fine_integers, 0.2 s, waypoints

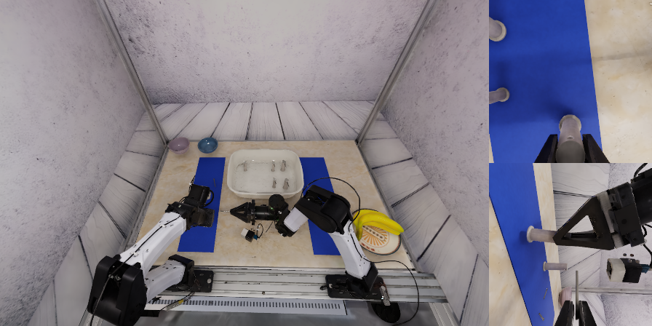R 239 140 94, 2 100 -2, 1 2 100, 3. L 222 257 74, 40 -3 -92, -11 -99 -1, 19. Camera -157 50 862, 65 6 -76, 4 -100 -4
23937,13979,9439,432,22342,21973,286,22165,25744,7358,30625,-1719,6382,1931

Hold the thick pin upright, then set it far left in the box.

23014,14634,7026,-788,23167,22175,0,23676,25111,8713,29668,-3369,7762,644
